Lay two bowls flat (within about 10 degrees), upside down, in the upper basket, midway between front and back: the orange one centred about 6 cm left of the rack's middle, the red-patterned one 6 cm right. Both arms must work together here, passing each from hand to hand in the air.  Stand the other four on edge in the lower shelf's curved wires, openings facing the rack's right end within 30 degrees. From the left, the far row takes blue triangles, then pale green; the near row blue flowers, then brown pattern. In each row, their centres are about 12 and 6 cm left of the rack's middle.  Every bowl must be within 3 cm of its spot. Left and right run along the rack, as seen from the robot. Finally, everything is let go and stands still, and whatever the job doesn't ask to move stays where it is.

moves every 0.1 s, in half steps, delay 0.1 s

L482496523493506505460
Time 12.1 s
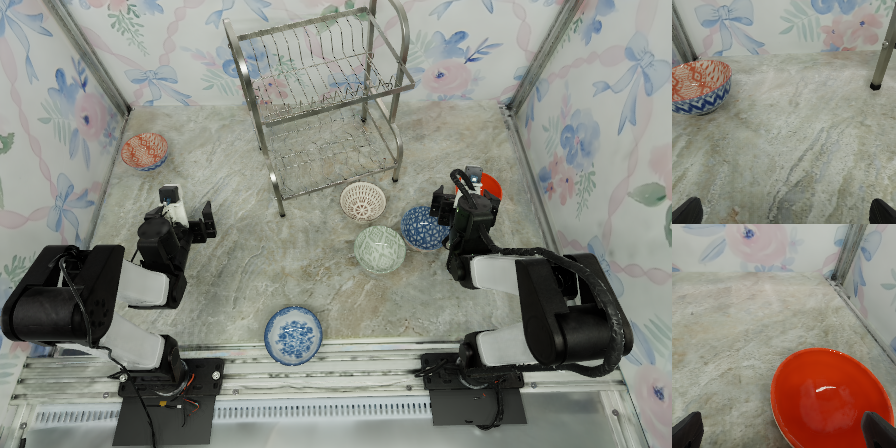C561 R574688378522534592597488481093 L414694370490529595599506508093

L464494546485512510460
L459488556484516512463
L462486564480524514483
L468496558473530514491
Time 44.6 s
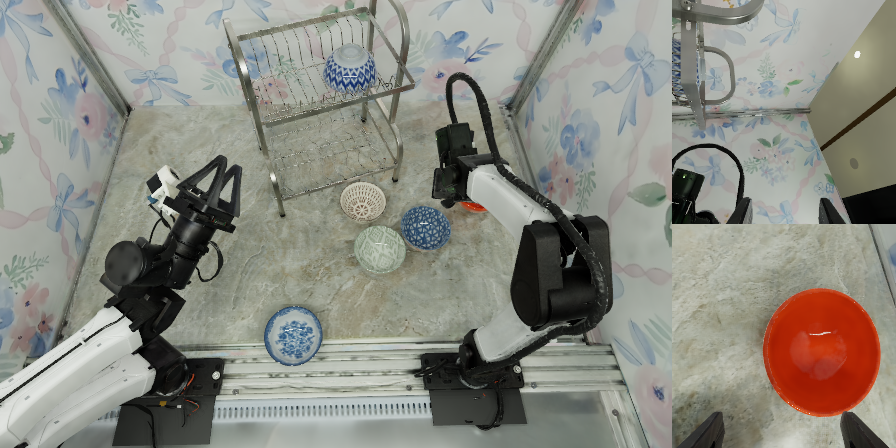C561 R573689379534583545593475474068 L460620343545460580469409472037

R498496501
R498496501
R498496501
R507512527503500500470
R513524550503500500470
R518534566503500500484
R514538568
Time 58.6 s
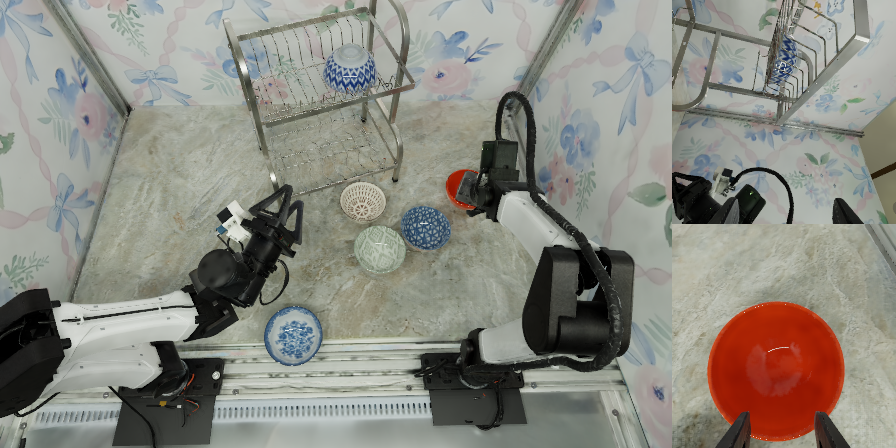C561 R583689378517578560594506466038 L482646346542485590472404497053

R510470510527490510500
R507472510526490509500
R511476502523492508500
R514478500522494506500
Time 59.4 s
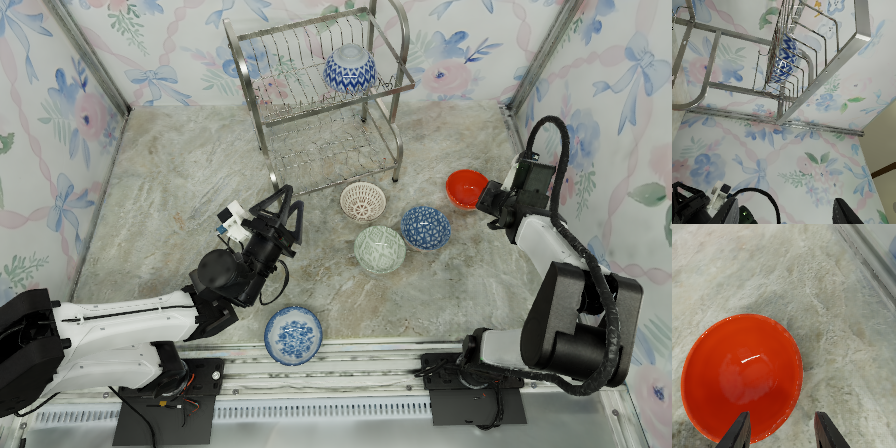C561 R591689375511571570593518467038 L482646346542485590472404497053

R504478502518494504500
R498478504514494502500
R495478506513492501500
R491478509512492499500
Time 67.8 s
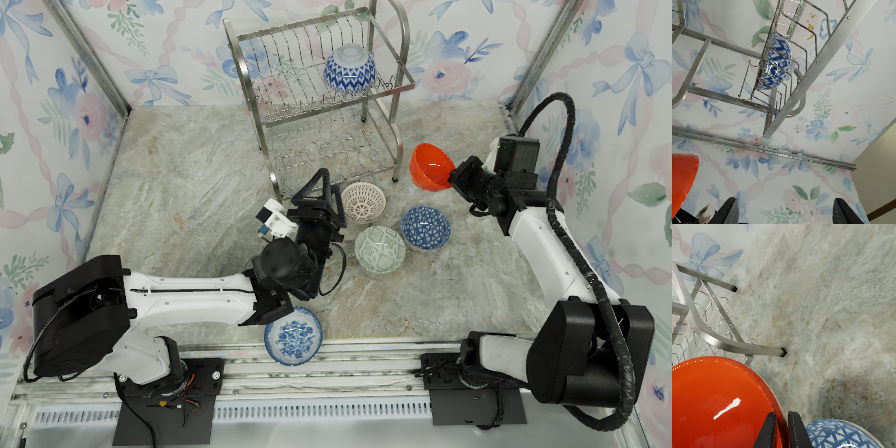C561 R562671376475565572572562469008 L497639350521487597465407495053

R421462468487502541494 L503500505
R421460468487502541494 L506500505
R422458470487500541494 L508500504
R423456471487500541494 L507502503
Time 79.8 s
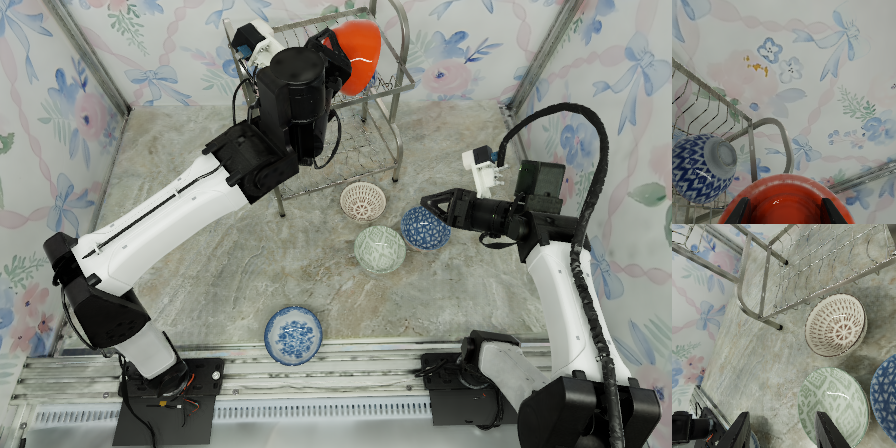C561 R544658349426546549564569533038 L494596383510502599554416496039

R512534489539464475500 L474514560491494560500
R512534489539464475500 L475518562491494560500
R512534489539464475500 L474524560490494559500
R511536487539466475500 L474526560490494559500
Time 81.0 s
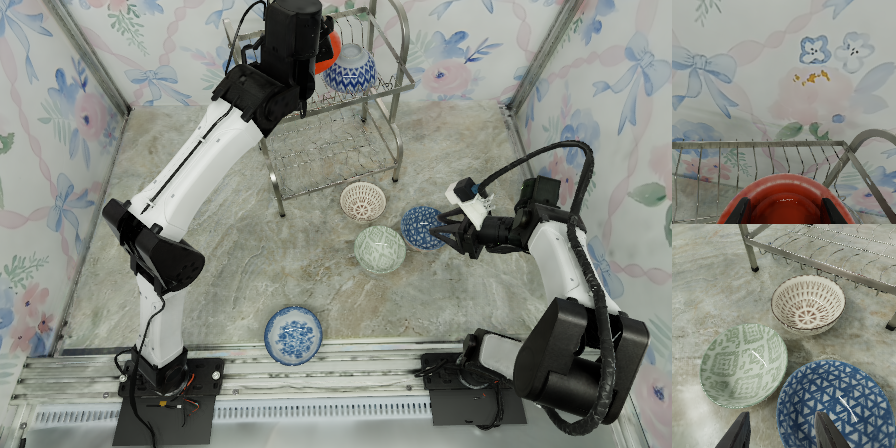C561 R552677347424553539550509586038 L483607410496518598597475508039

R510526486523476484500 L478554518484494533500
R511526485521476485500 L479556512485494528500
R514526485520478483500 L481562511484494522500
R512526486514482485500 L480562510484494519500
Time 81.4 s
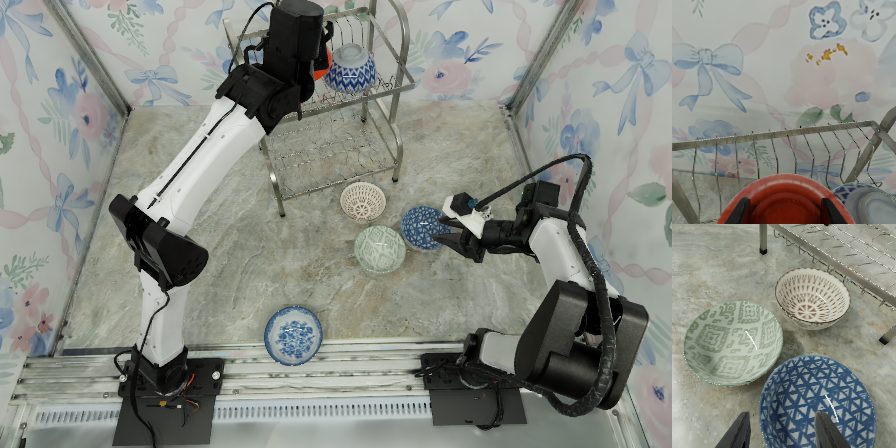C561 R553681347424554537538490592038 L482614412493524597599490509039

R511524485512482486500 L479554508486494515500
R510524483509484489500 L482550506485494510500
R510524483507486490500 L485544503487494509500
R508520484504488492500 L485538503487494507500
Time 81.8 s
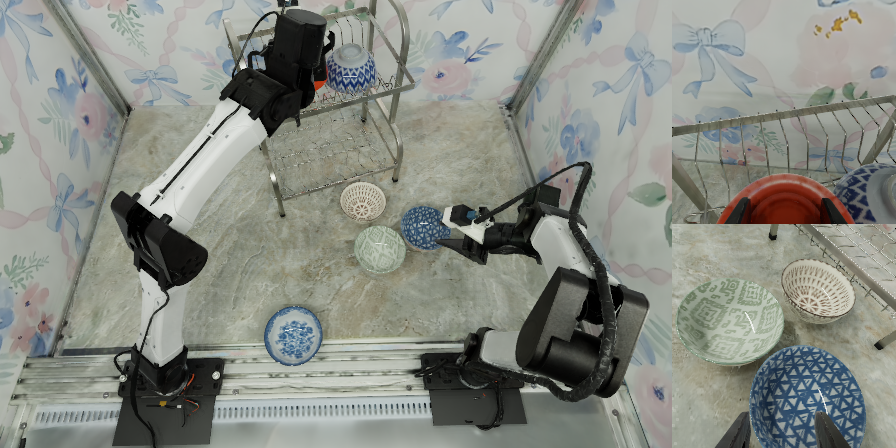C561 R555684347425555536527477593038 L480621413491530595599496510039

R506518484503490493500 L486536505489494505500
R504514485498494494500 L487532507491494504500
R504510485493498497500 L487530507492494503500
R502508486490500500500 L487528507494494502500
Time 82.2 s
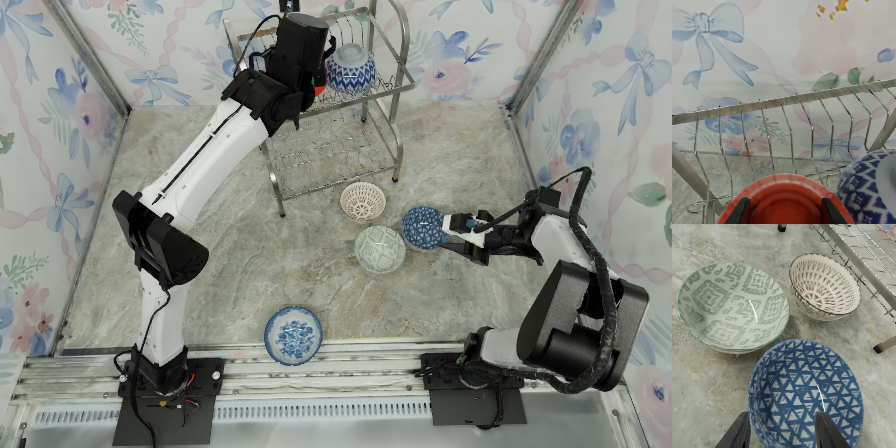C561 R556686346425556535521470593038 L480624412491534594599499510039

R501506487488502501500 L487526507496494501500
R501504487488502501500 L487524507496494501500
R500504486488504504500 L487522507496494501500
R499502488490504503500 L489514505498494501500
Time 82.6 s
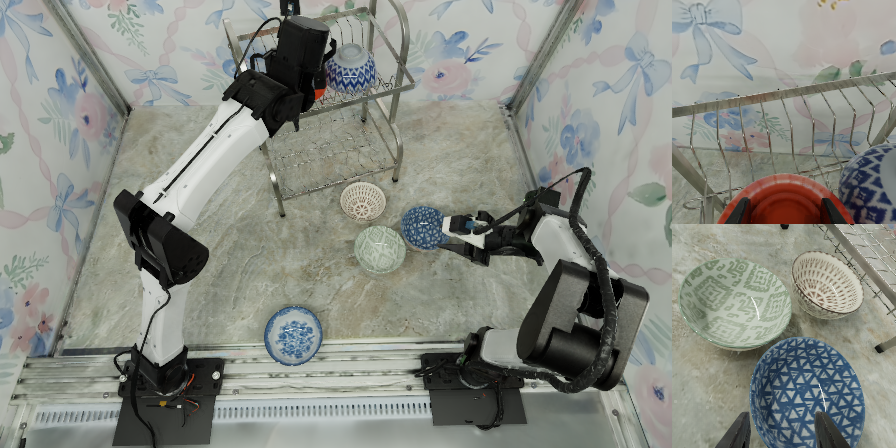C561 R556687346425557534520470593038 L480626412491536593599499510039

R500502493492502503500 L489514505497494502500
R499502496 L486514505497494502500
L486514505497494502500
L489510505498494501500
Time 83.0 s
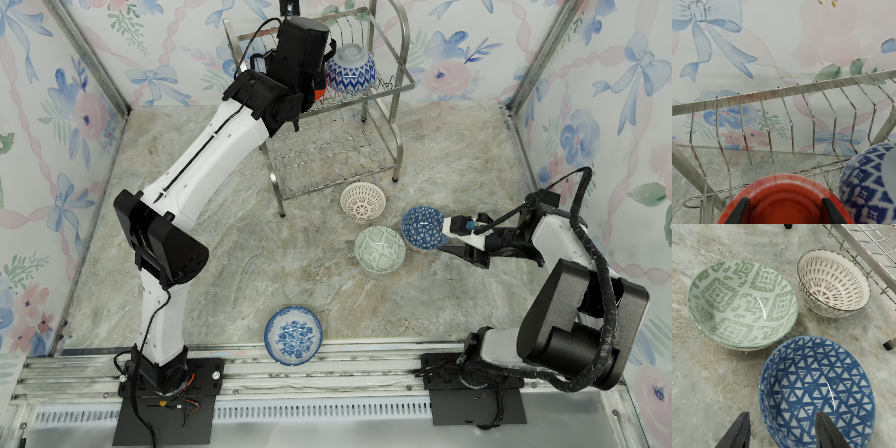C561 R556687344425557533521474594038 L480627412491536593599499510039

L492508503
L495506503
L496502501
hold
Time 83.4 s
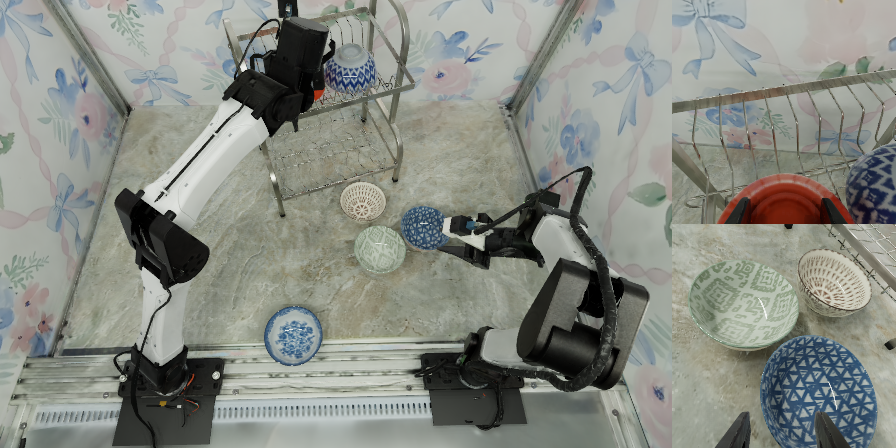C561 R556687344425557532521474594038 L479628413489537592599499512039

hold
hold
hold
hold
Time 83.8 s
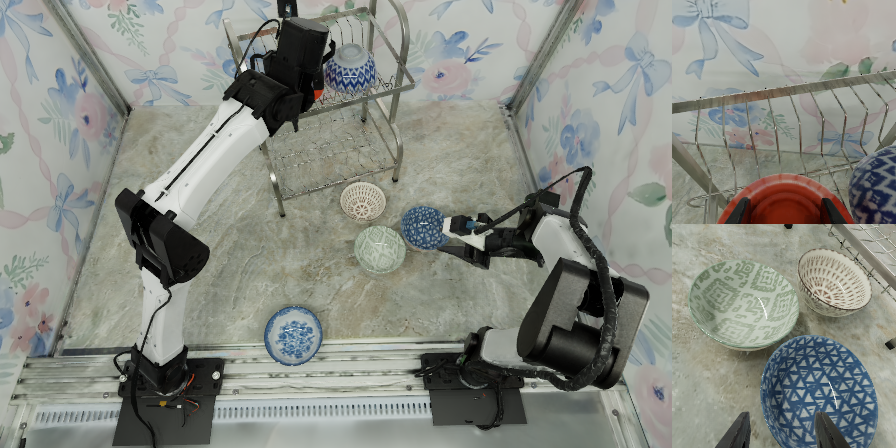C561 R556687344425557532521475594038 L479628413488537592599499513039

hold
R476514507
R454528511500502500500
R439538511
R452530515504504499500
R474524526509508499500
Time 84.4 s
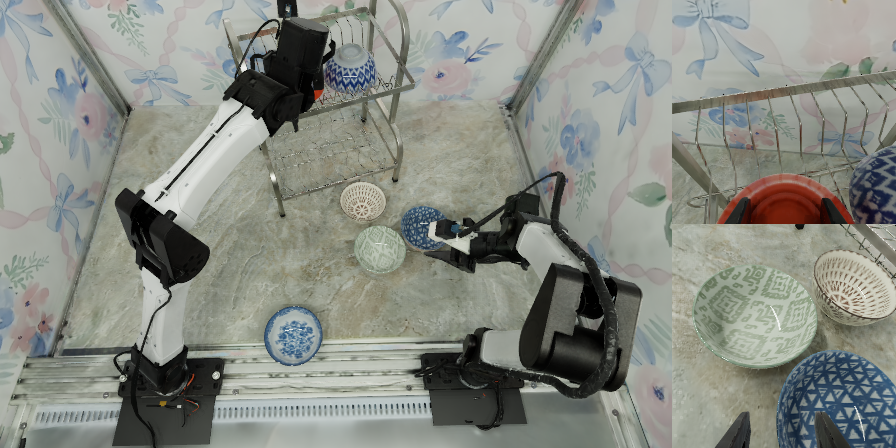C561 R549692343424558529520479596038 L478628413488537592599499513039

R488524528510508497500
R492524523510504497500
R491524519508502497500
R492520513506500498500
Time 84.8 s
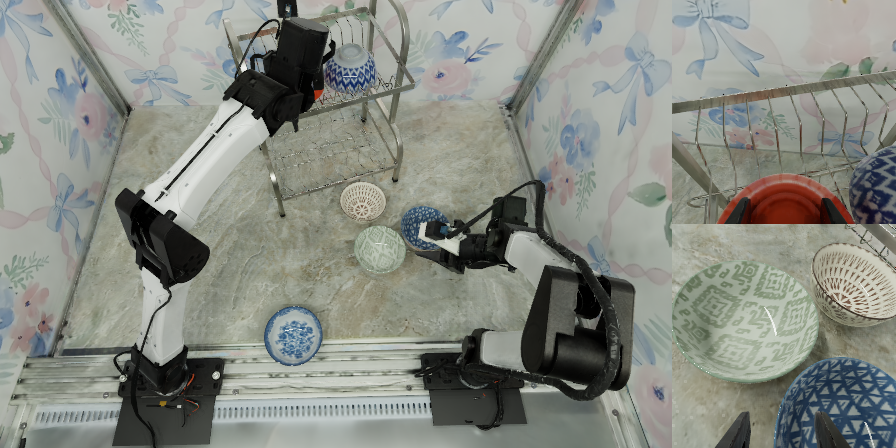C561 R547696345424557532523478595038 L478628413488537592599499513039

R493518510506500498500
R493516507506500498500
R491520504506500498500
R490520503505498497500
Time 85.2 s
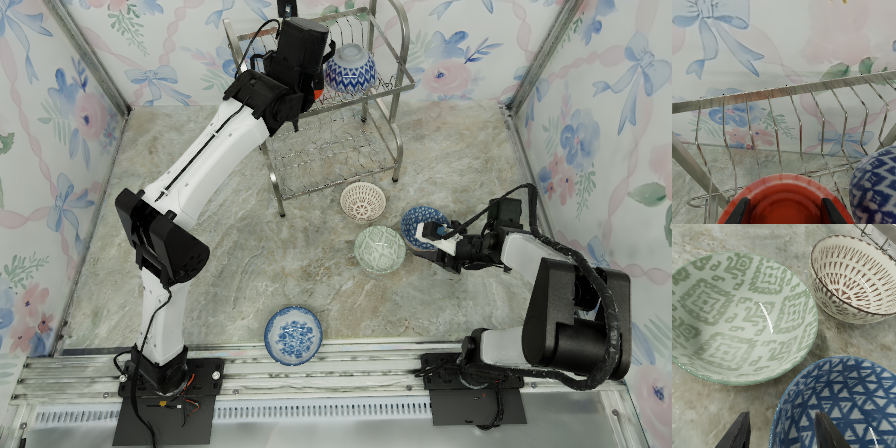C561 R546699346425557533524477594038 L478628413488537592599499513039

R491518504505498497500
R495510506506498498500
R496506505506500498500
R497504502
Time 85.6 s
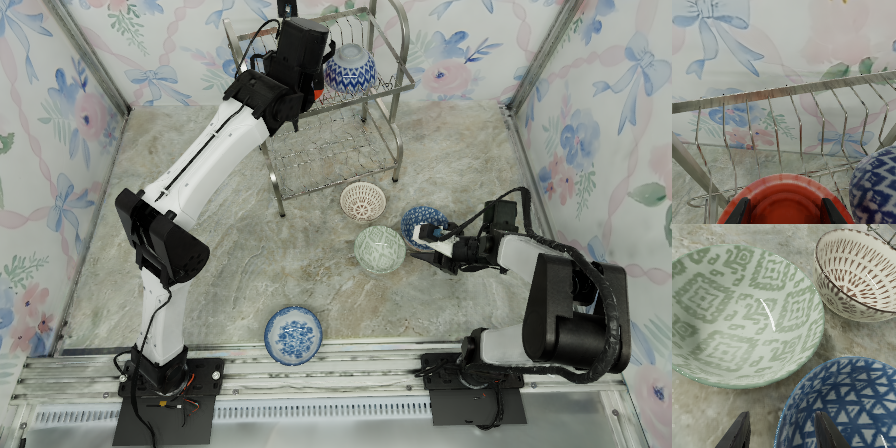C561 R545701347425557533524477594038 L478628413488537592599499513039

R496504501
R497502500
R497502500
hold
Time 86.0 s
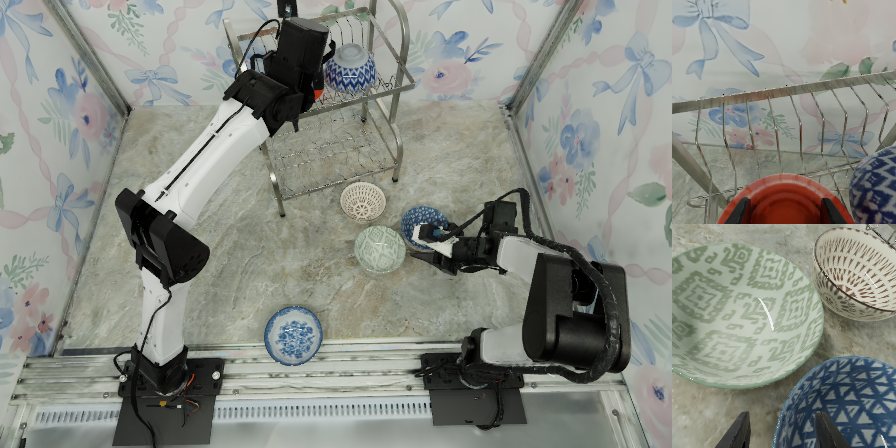C561 R545701347425557533524477594038 L478628413488536592599499513039

hold
hold
hold
hold
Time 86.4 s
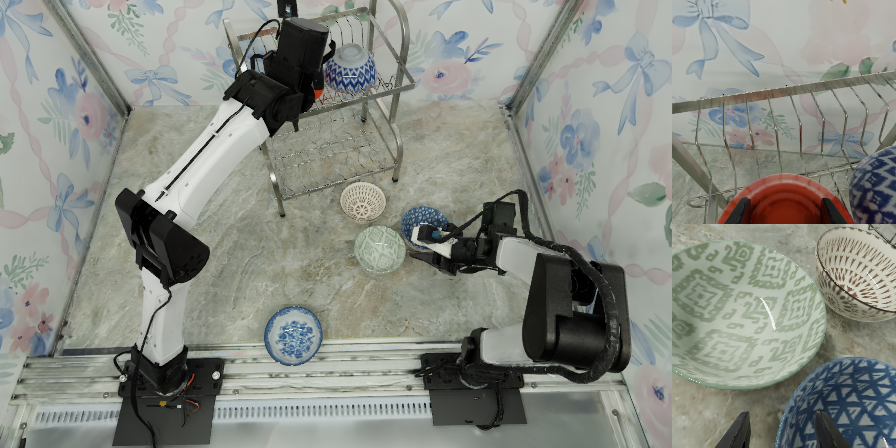C561 R545702347425557534524476594038 L478628413488536592599499513039

R500498500502498499462
R500498500500498500462
R499500498500498500484
R499500498498500501492
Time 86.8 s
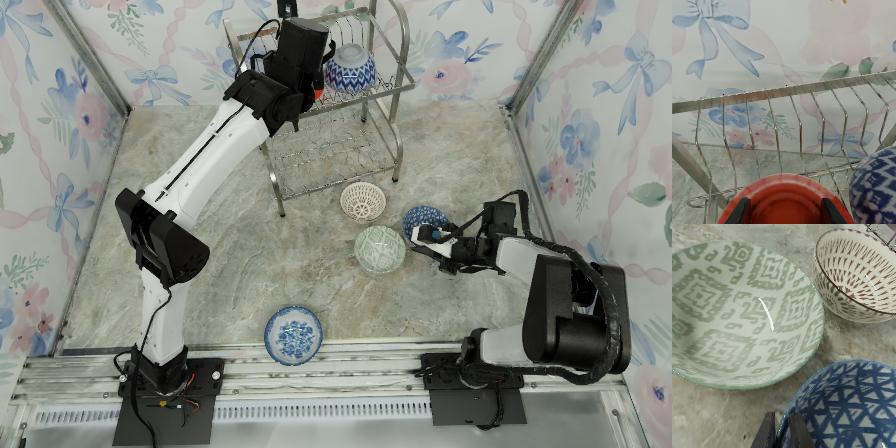C561 R545702347425557534523474594010 L478628413488536592599499513039

R499500498498500501492
R499500498498500501492
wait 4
L500500500500500500516
L500500500500500500516
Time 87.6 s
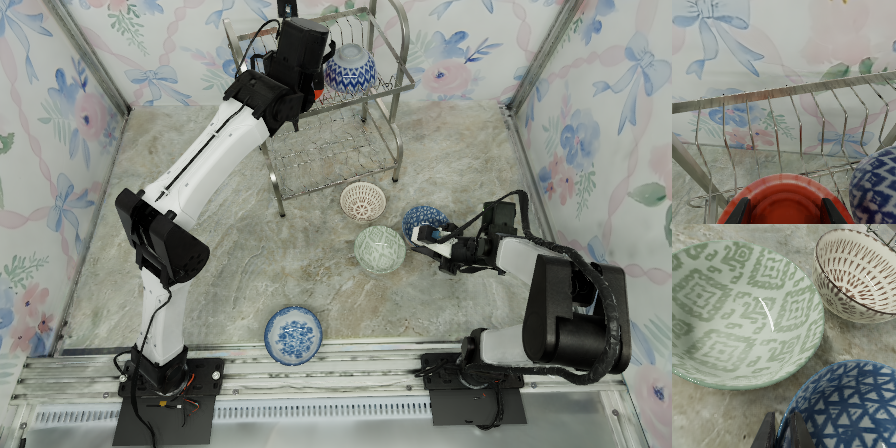C561 R545702347425557534523474594010 L478628413488536592599499513041

L500498500500500500510
L500496500
L500496500
L500496500
L500496500
L500496500
L500496500
L500496500
L500496500
L500496500
L500494500
L500496500
L500496500
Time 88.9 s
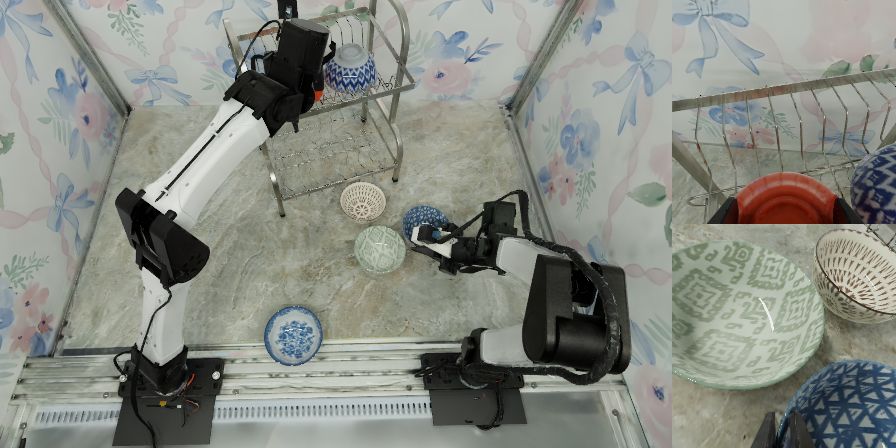C561 R545702347425557534523474594010 L478628413488537592599500513053

hold
hold
R500482500 L500478497506500501500
R499464498 L501456492511500502500
R499440506498502501492 L502444479514500502500
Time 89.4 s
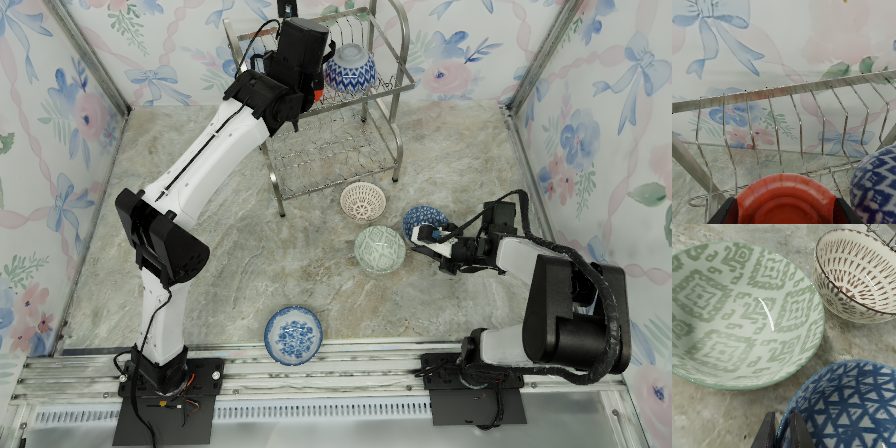C561 R545701347425557533523476594010 L478627413488536592599499513053

R499420516502504503492 L500438466514498502500
R493404532498510511492 L502432452516500501500
R485398538490516517492 L502424442514500500500
R484422529492514516492 L494426447515498497500
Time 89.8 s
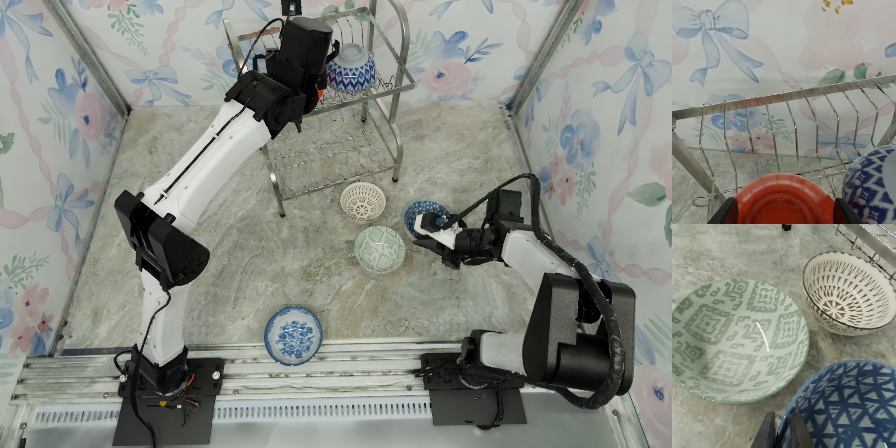C561 R544692348425557532528483595010 L480624410488534593599501512053

R474428529488516521492 L490422441515498497500
R467430529484520526492 L487428433513498498500
R458424537481522531492 L481434418513498498500
R457416546483524532492 L474434408512498496500
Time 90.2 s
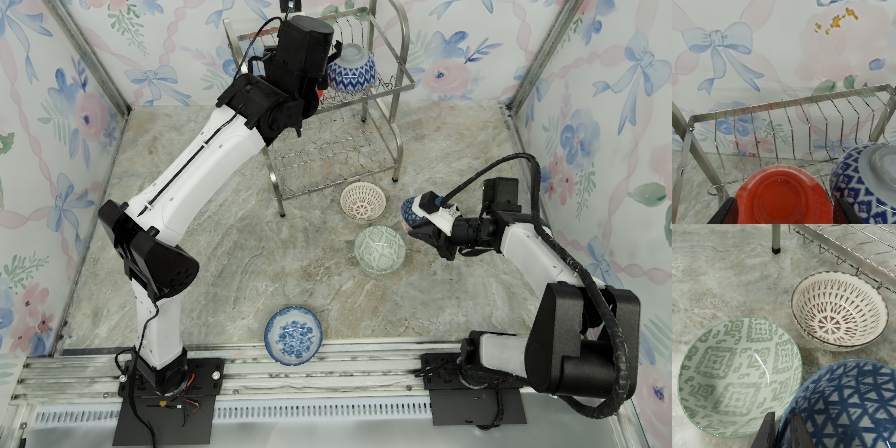C561 R540686349423556530537501593010 L481617403489530595599500512053

R456412551487526534492 L457444405511498495500
R456412551487526534492 L445450409511498492500
R468424545499520526492 L453464435510498493500
R469424547499520526492 L449476446509498491500
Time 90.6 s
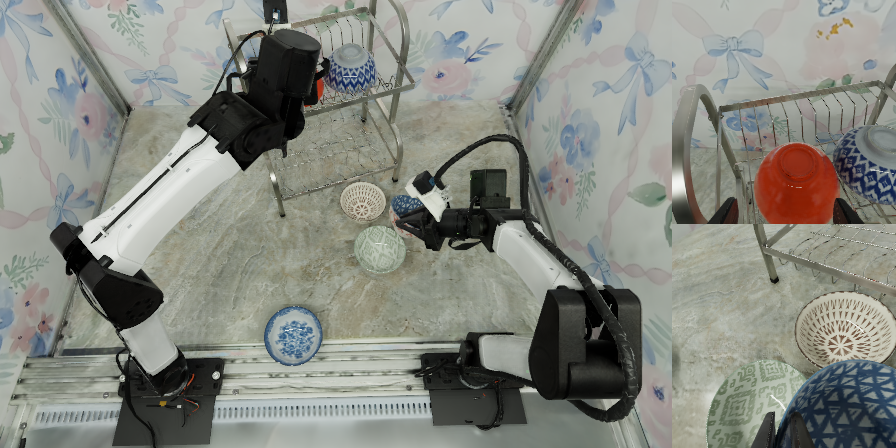C561 R533680352419551530547524585010 L476612390490528595599500510053

R464420550498522528492 L443492452507500490500
R456416551495524531492 L432512450503500490500
R454414555493526532492 L430506450505502489500
R456416559493528532492 L428500458507502485500
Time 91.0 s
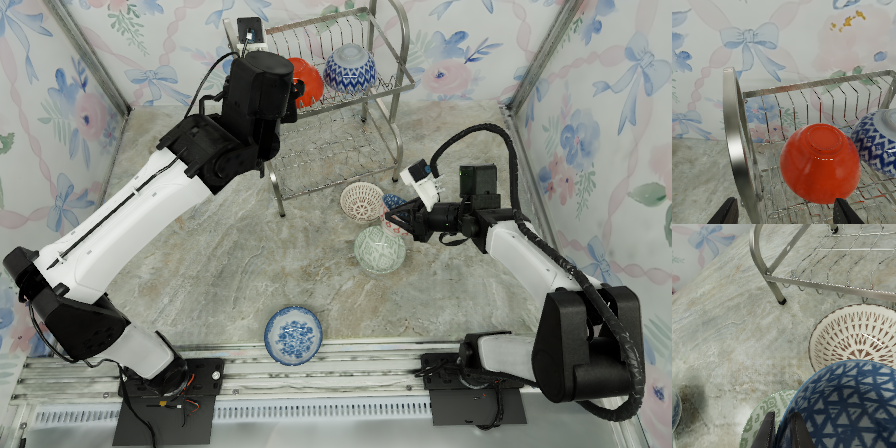C561 R526676354416546530551543575010 L468615382490529595599500510053

R457418563493530532492 L433506462507504485500
R455420564492532533492 L441512469505504487500
R456422566492532533492 L449518473506506488500
R456420566493534535492 L454518477506506488500
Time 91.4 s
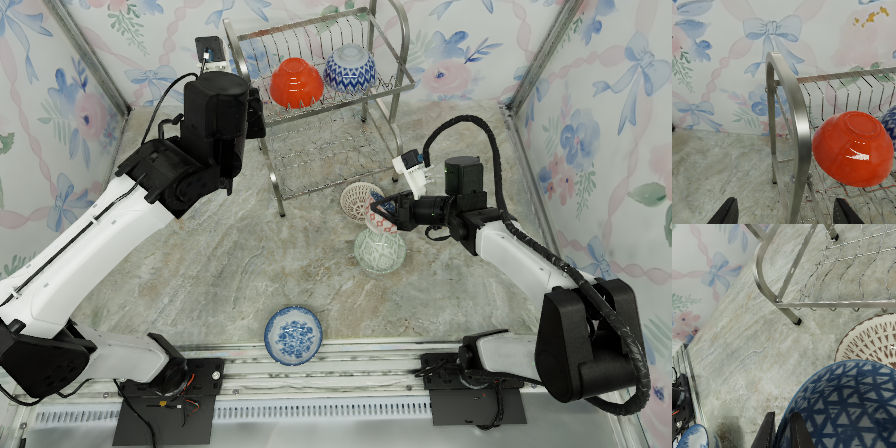C561 R518673357415541532552562559010 L456618377490529595599496511053

R457418567494534536492 L457518477505506489500
R454414567495534538492 L462512478506506491500
R454414567495534538492 L465512478506506491500
R454412567496536540492 L469514481507506493500
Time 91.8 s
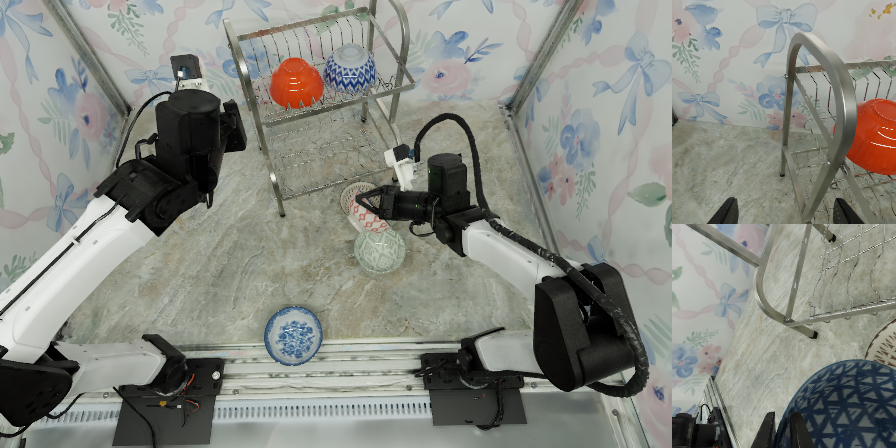C561 R511671360414537535550578539009 L449623374491530595599493511053

R456408569497536541492 L470514482505506494500
R457408570497538544492 L474510484507506495500
R455406571497538544492 L477508485507506495500
R457408570500536544492 L482504486507506495500
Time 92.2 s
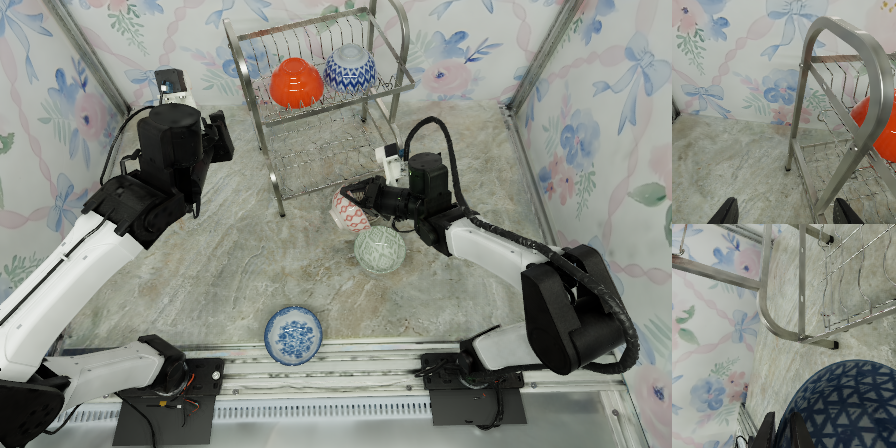C561 R503670364415534540543589517009 L443627372492530595599491511053

R463406568503534542492 L488500487507506495500
R472408564508532539492 L492498489507506495500
R479410560513528535492 L496498491506506498500
R482410554518524532492 L496496491506504498500
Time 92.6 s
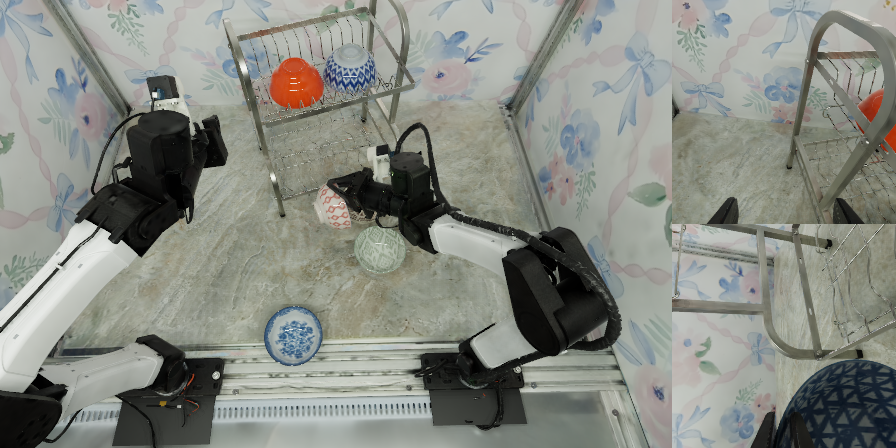C561 R496670368417531546534594499009 L441628371494530595599489510053

R484412550520522528492 L499494491506504498500
R487414547521520526492 L496494491506502498500
R485414545521520526492 L496494491506502498500
R485414545521518526492 L494494492506502498500
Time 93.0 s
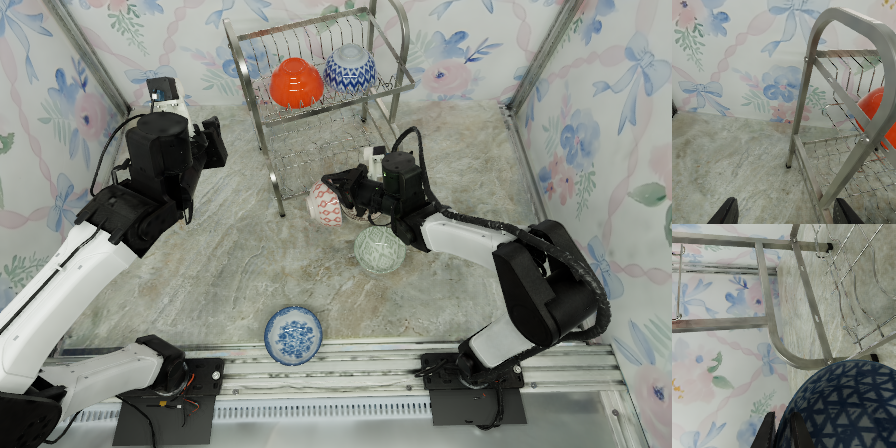C561 R494670371418529549528595490009 L441629371495530595599489509053

R489414543525516524492 L494494492506502498500
R494412539528514522492 L496492491506502498500
R498412536531512519492 L496492491504502499500
R499412533532512517492 L496492491506502498500
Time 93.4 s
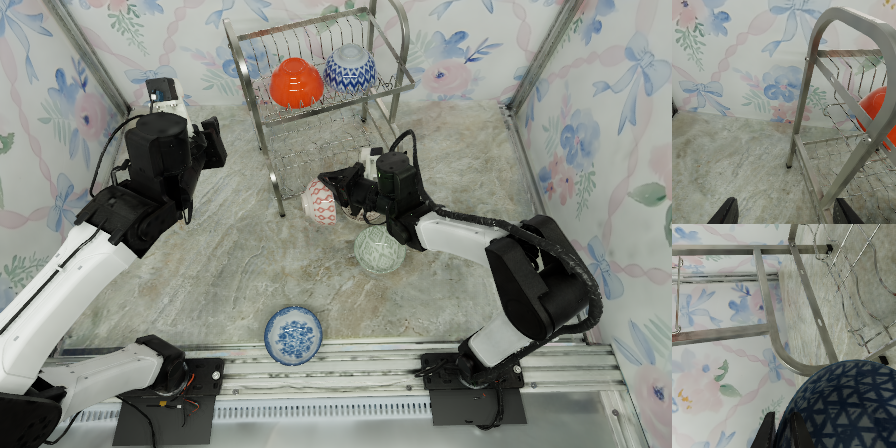C561 R492670372419528551524596486009 L441629371495530595599489509053

R499414533532510517492 L497492492
R499414530532510517492 L499496496
R500420527530508515492
R500434520527506513492
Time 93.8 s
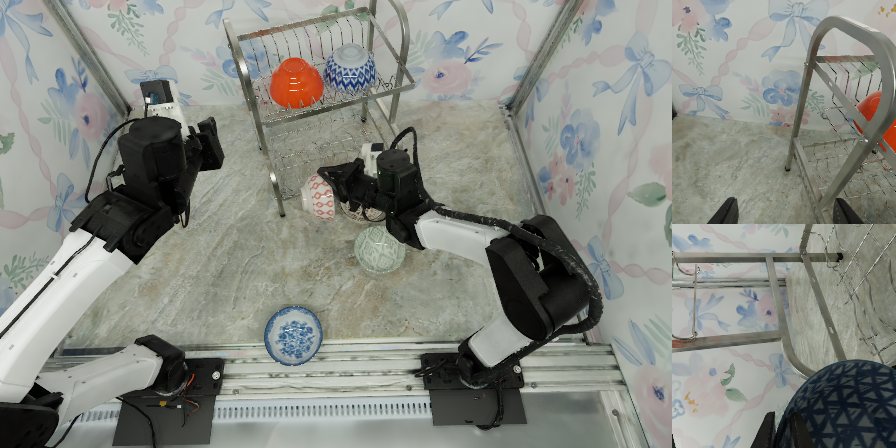C561 R492666374420524554522597489009 L440628370495527596599488508053

R501452512520504510492
R500464507515502507492
R500474503511500505492
R500484500507498503492
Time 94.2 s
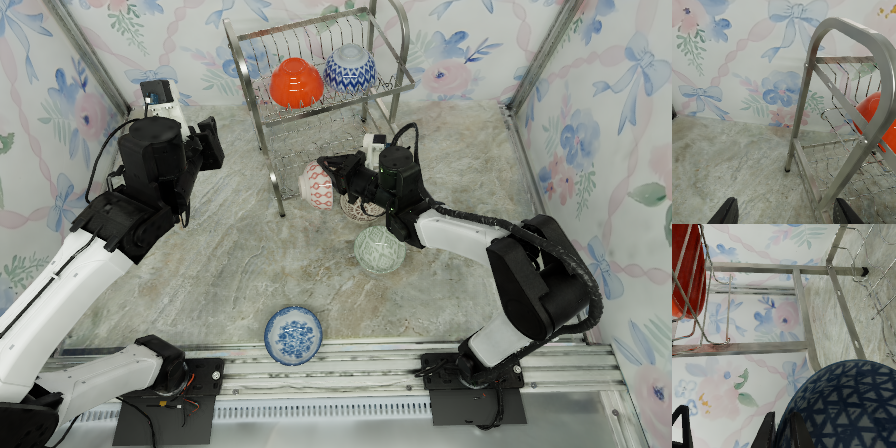C561 R492661376420517558518598496009 L440628370495527596599488508053

R500490500
R500496497
R499498496
hold
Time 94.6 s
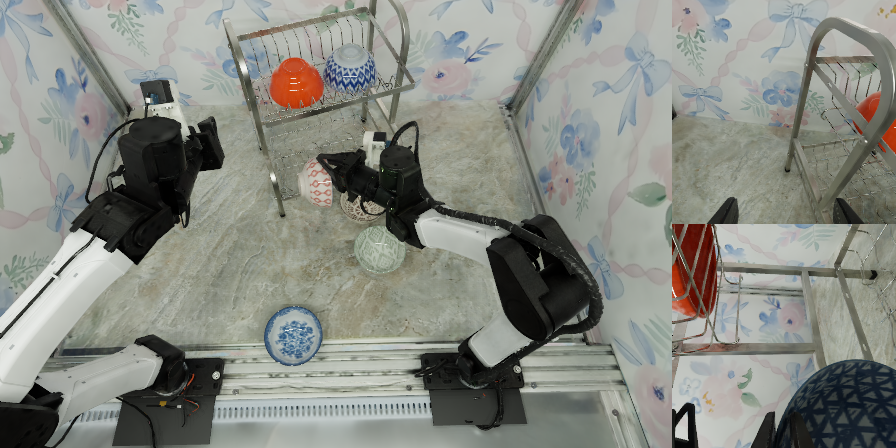C561 R492660377420515558517599498009 L440628370495527596599488508053

hold
R490502527501498504492
R480504554500496510492
R473506569499496513492
R474520577495496513492
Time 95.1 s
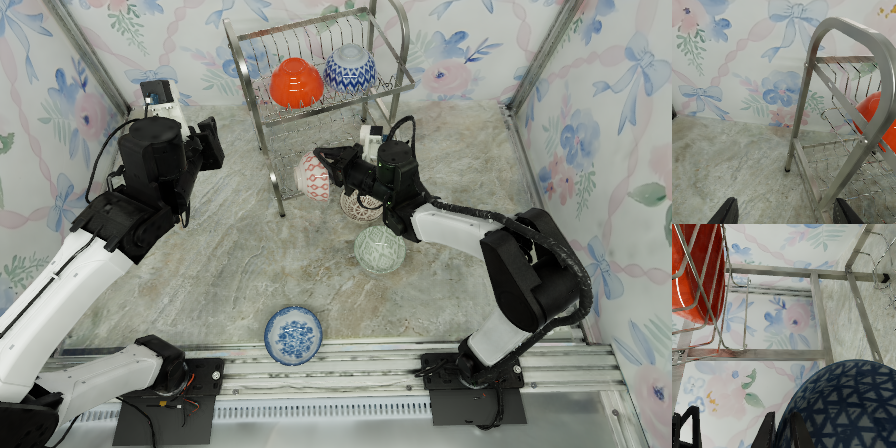C561 R489658381419511558515599501009 L440628370495527596599488508053

R473524576495496513492
R476518559495496513492
R477520561495494513492
R475522565494494516492
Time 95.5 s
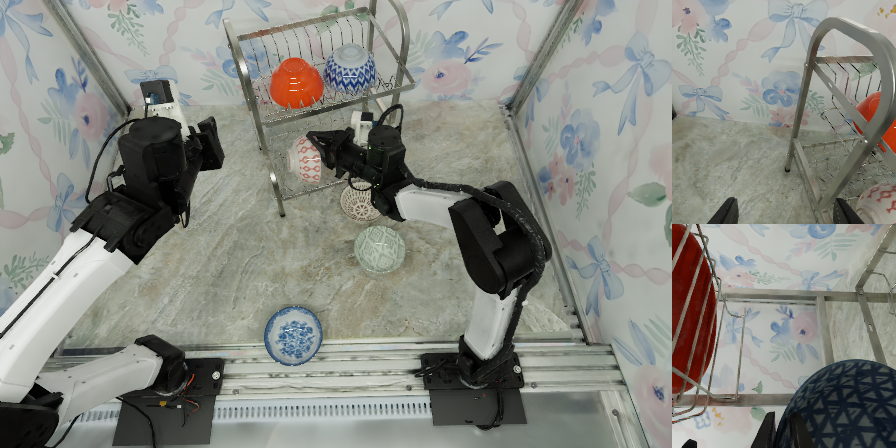C561 R485660393418507557509600501009 L440628370495527596599488508053

R474524570496494515492
R475532575493494515492
R474536573492494516492
R474532567493494515492
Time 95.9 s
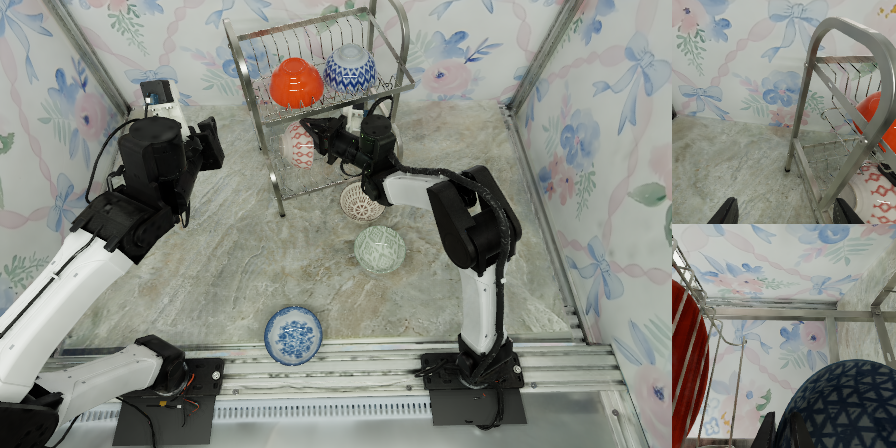C561 R480661404416500555501600503009 L440628370495527596599488508053

R473536569492494516492
R473538569490494514492
R473538566490494514492
R478538558490496510492
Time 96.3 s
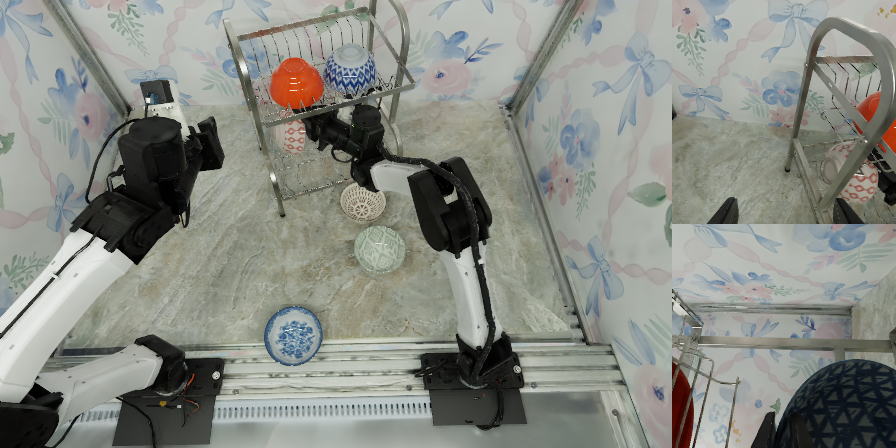C561 R475663416415492552493600504009 L440628370495527596599488508053

R482540547489496508492
R486538542487498507492
R488542535486498505492
R492548533485498503492
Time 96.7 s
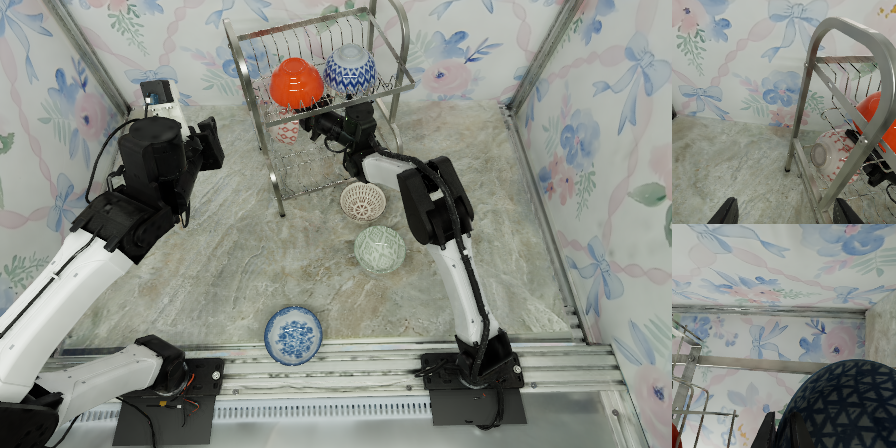C561 R471662423414486550487599506009 L440628370495527596599488508053

R496552525483498500492
R494554516482500498492
R493556510482500496492
R489554505483502497492
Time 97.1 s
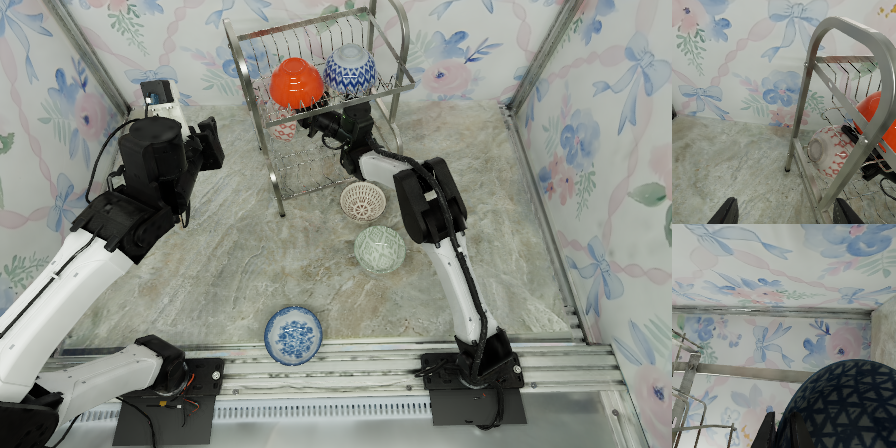C561 R470663425414484549485599506009 L440628370495527596599488508053

R483556504483502497492
R486558505483502497492
R487556507483502497492
R490552507485502496492
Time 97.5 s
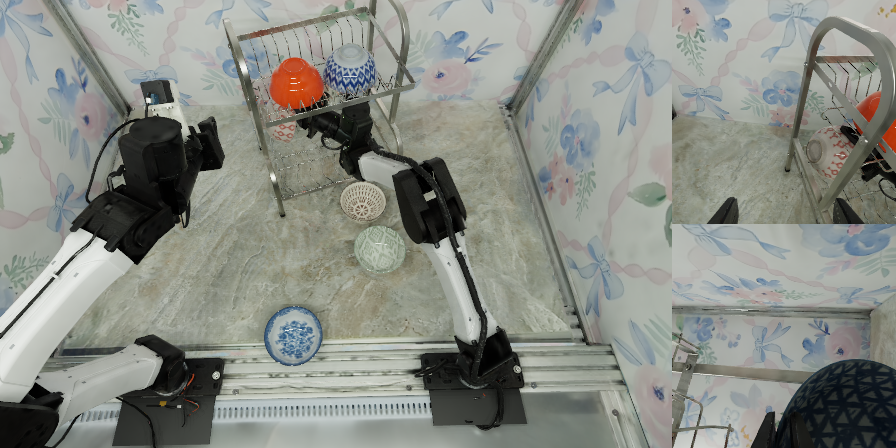C561 R469664425414485549485599505009 L440628370495527596599488508053

R493548507486502498492
R494546509486504498492
R495546511486504498492
R496544508486502498492
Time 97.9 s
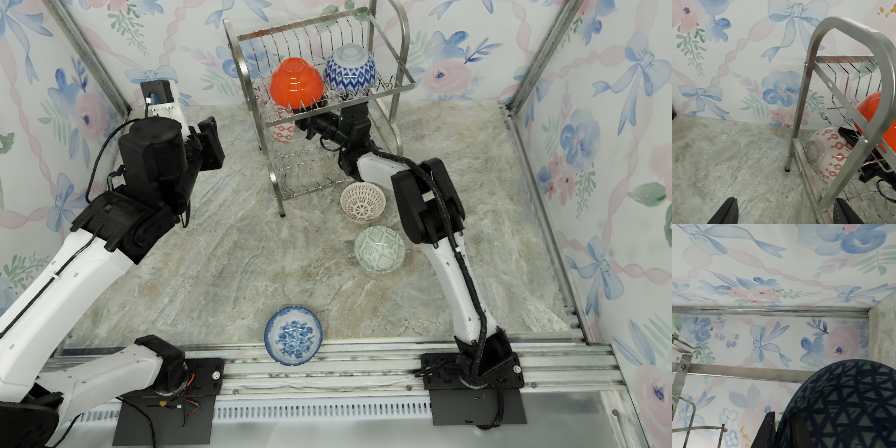C561 R468665425414485549485599504009 L440628370495527596599488508053

R496532505489502498492
R498516501494500499492
R500498500
R500494500
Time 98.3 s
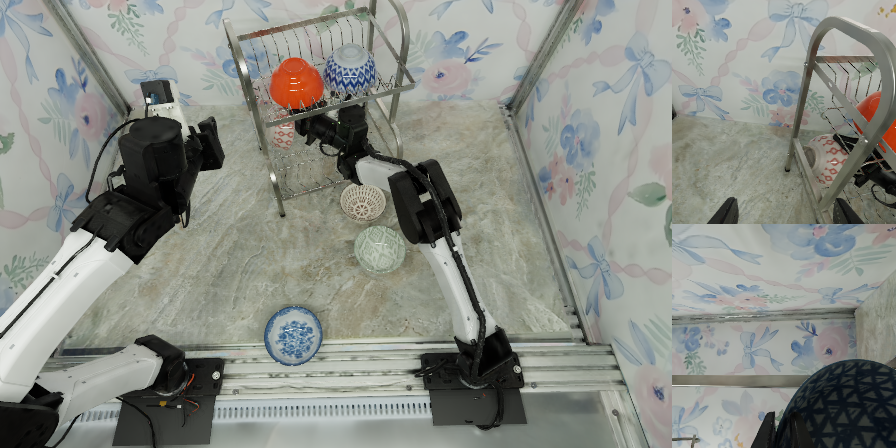C561 R468671425414489551487599499009 L440628370495527596599488508053

R500494500
R500494500
R502496499
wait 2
R500502500499498498492
R498508501495498496492
R498516504493496493492
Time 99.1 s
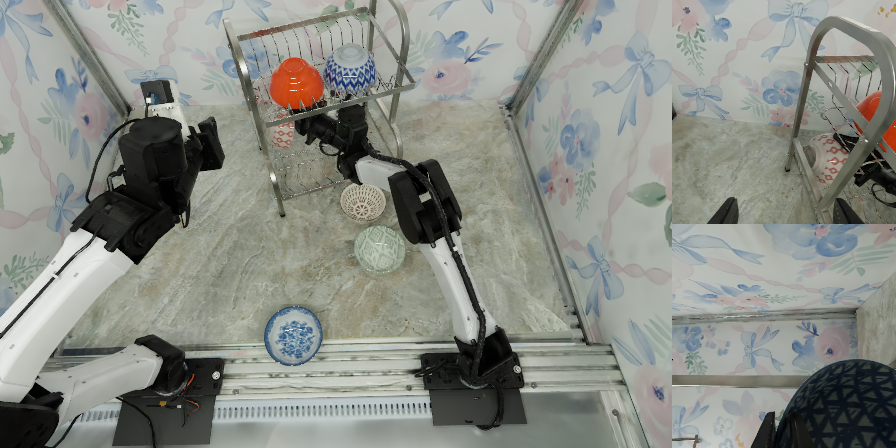C561 R468670426414489551487599499009 L440628370495527596599488508053

R496522505489494491492
R495530506486490490492
R495536506485490489492
R495540503485492489492
